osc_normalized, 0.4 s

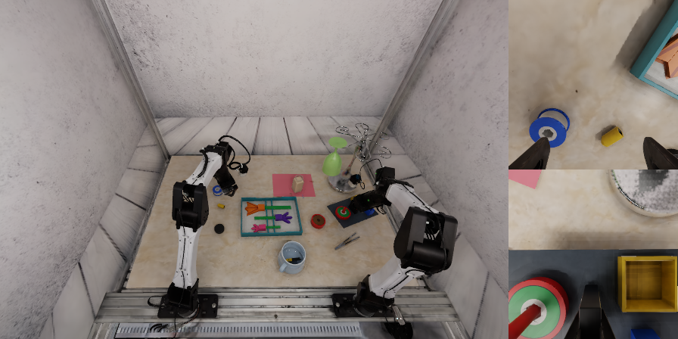R 360 -369 94, 34 15 -93, 36 -93 -2, 14. L 459 196 87, 7 -10 -99, -87 -49 -1, 78. Camera -144 76 886, 67 0 -74, 0 -100 0

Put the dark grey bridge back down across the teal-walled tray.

[-0.138, 0.213, 0.222, -0.010, 0.004, 0.217, 1.00, 0.103, 0.269, -0.073, -0.050, -0.011, 0.234, -0.64]
